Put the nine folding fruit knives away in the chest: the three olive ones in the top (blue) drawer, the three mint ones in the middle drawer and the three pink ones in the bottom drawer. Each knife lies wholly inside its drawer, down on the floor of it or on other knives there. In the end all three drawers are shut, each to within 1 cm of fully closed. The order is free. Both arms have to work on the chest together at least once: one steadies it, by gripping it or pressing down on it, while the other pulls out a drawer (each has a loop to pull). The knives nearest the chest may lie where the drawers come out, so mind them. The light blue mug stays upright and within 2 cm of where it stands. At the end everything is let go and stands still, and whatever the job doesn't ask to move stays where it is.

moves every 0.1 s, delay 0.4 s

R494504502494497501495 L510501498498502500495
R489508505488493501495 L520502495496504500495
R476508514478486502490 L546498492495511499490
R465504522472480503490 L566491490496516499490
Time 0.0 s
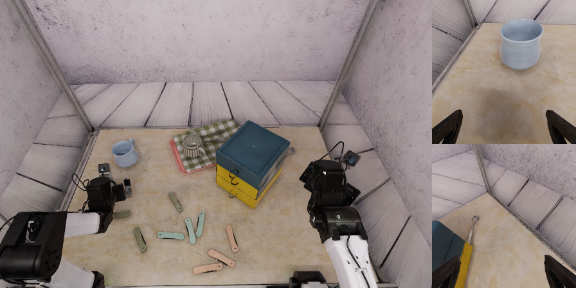C549 R582652350549549573578513439095 L398705378473549583596513523095

R457500527470477504490 L580483488497521498490
R456501526469477504490 L584480487498522497490
R458503522471479504490 L583477487498522497490
R459501520473480504490 L584475487498522497490
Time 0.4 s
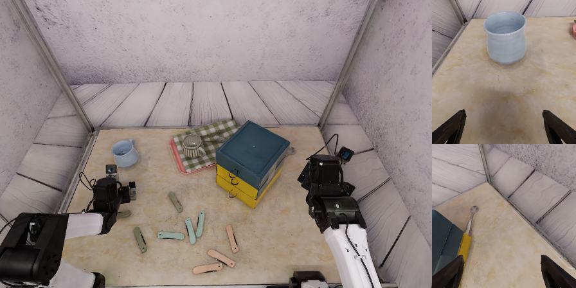C549 R579654353543559568582507442085 L407706376481552583598514514084

R461501520477482504490 L585473485498522497490
R462502521479483504490 L585471483499521496490
R463502522482485504490 L584470481499520496490
R463501523484485504490 L584470480499520496490
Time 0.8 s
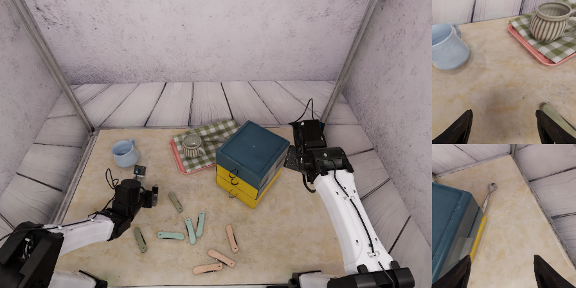C549 R566653367527579555592496461070 L436701371506555584598512485069

R463502523487486505490 L584472479499519496492
R463503523489486505490 L584473477499518496500
R467507520492488504490 L578475477499516496500
R470509518495489503490 L572476477500514496500
